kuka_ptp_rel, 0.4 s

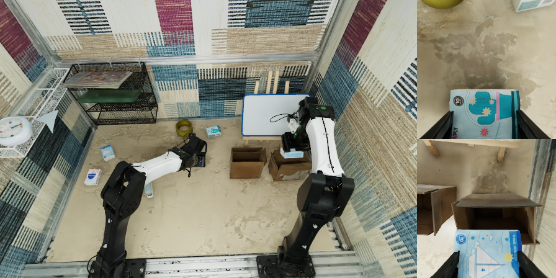R joints -11 106 110 -84 -2 -13, 372 -374 205, 17 -1 -99, 3 -100 2, 63. L joints -37 122 88 -24 -17 -28, 447 30 46, 56 -7 -82, -8 -100 3, 63. Camera -108 -48 901, 62 1 -79, -2 -100 -3

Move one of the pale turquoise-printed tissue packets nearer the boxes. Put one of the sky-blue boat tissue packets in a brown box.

R: PTP_REL {A1 0.07, A2 0.31, A3 -0.19, A4 0.19, A5 0.22, A6 0.13}
R: GRIP(22.0)
L: PTP_REL {A1 -0.50, A2 4.26, A3 1.02, A4 2.98, A5 -0.40, A6 -0.46}
L: GRIP(22.6)
